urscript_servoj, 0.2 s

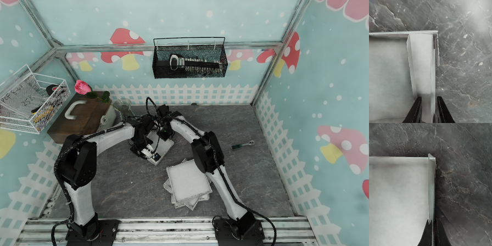R joints 35 146 128 -51 -9 -21, 460 45 31, 21 33 -92, 84 -54 0, 4. L joints -27 117 86 -59 -1 100, 337 136 39, -1 1 -100, -80 59 1, 17. Camera -53 -79 796, 62 0 -78, 0 -100 0
servoj([0.6165, 2.5438, 2.2359, -0.8902, -0.1608, -0.3712]) # right
rq_move(245) # right
servoj([-0.4777, 2.0389, 1.5004, -1.0382, -0.0110, 1.7469]) # left
rq_move(208) # left

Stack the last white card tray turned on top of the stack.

rq_move(255) # right
servoj([-0.4774, 2.0418, 1.4645, -0.9992, -0.0106, 1.7500]) # left
rq_move(210) # left
